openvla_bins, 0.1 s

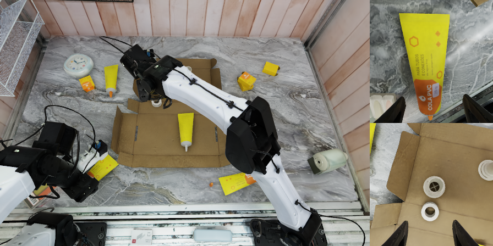R -98 -106 743, -13 -3 99, 98 -18 12, 57. L -286 167 642, 5 39 92, 78 56 -28, 74. Camera 702, 3 -45 -89

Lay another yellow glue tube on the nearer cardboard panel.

128 128 128 128 128 128 158 128 129 130 127 128 128 205
